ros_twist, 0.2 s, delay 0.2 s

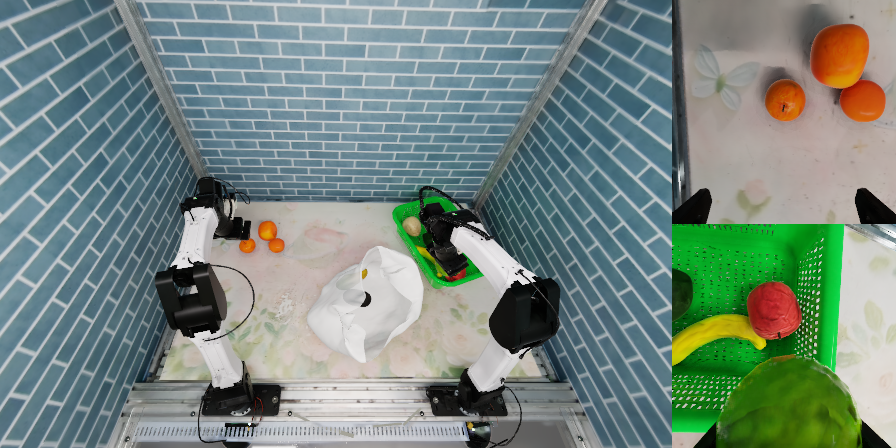R 342 -292 157, 13 -40 -91, -91 -42 5, 68. L 438 390 165, 36 0 -93, 0 -100 0, 93. Camera -111 74 889, 64 -2 -77, 0 -100 2

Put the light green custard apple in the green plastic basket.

right_twist: {linear: {x: 0.116, y: -0.183, z: -0.146}, angular: {x: -0.09, y: -0.06, z: -0.57}}
right_gripper: {position: 0.027}
left_twist: {linear: {x: -0.003, y: 0.000, z: 0.000}, angular: {x: 0.00, y: 0.00, z: -0.01}}
left_gripper: {position: 0.094}
